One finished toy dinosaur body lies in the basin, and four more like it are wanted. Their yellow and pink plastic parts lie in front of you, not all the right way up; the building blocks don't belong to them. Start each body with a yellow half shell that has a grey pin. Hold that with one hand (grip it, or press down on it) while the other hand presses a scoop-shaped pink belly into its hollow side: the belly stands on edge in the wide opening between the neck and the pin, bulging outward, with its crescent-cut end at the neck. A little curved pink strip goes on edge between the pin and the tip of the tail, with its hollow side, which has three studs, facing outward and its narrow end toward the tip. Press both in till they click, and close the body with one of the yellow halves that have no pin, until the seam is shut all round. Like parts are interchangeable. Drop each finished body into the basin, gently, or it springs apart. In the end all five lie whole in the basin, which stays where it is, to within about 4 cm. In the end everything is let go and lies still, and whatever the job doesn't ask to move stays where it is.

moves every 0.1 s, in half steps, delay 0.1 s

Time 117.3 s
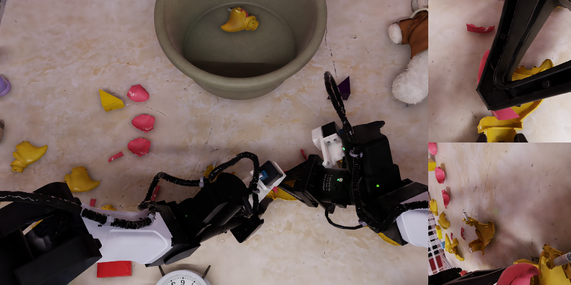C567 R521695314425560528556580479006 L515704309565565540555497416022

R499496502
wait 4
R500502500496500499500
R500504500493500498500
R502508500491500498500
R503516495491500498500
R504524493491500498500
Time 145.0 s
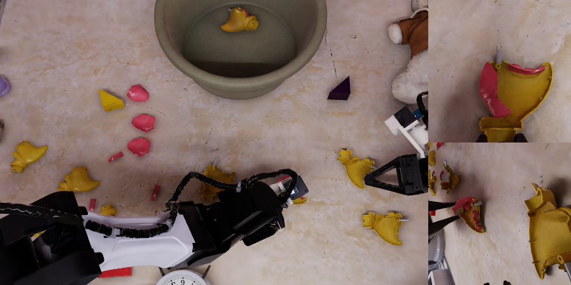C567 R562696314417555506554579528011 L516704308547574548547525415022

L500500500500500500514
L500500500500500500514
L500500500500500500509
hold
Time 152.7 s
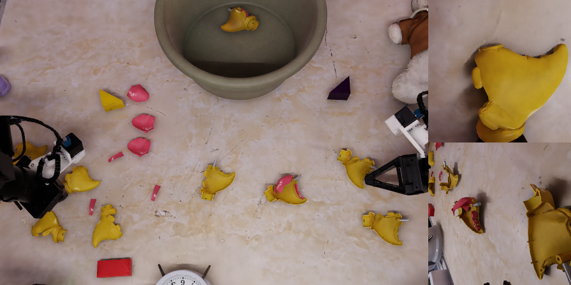C567 R562696314417556506555579529011 L416708313520597515572496431021

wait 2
L503476487494496501500
L508454473486494503500
L536438472486498510500
L565436473487502514500
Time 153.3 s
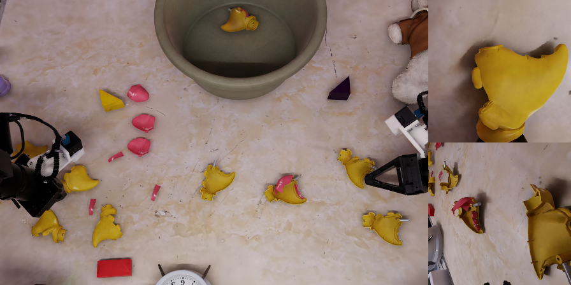C567 R562696314417556506555579529011 L417704313519597513572495431021

L585450468487504516500
L581462463487498516500
L578468464492494517500
L575470471496492517500
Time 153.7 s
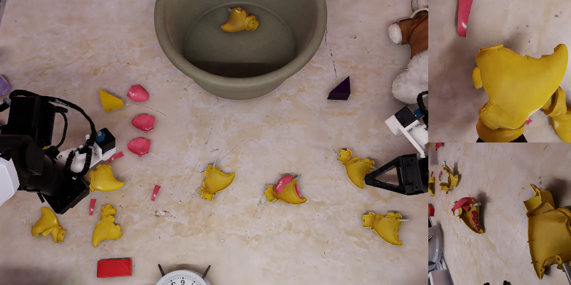C567 R562696314417556506555579529011 L433696310513599508565497424021

L577470477501492518500
L576470481502492518500
L580472482504492517500
L582478481504492517500
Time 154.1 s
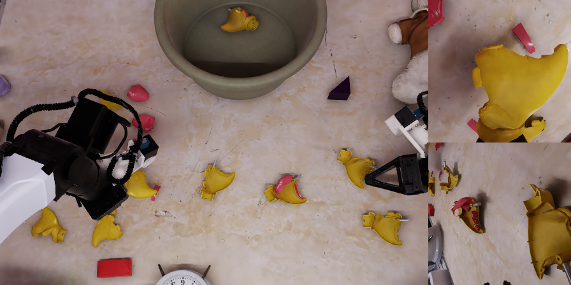C567 R562696314417556506555579529011 L449691307507599508559502420021

L586480480506492517500
L591480483511492518500
L599480485515492517500
L606480488518494514500
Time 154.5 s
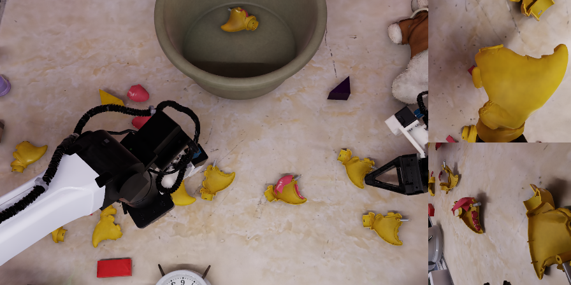C567 R562696314417556506555579529011 L467688303501599510554508416021

L615482490521496511500
L622482494525498508500
L633488495526502504500
L639494494527504499500
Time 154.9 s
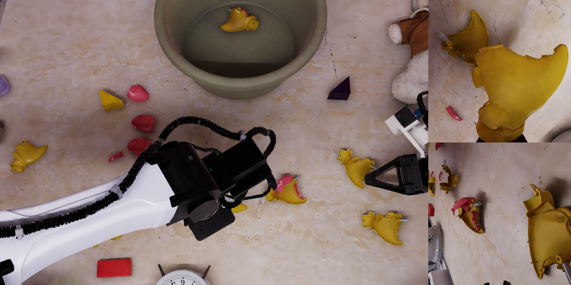C567 R562696314417556506555579529011 L491685299499598519548517414021

L615514508521500501500
L592530522515496502500
L547532530511492503500
L518524531509492504500
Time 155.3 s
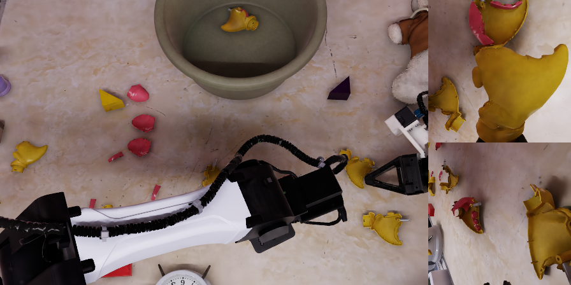C567 R562696314417556506555579529011 L512688298501597525543522412021

L499508521509494502500
L499500519508494500500
L499498519508494500500
L496500517508494500500
L496498517508494500500
L496500517506494500500
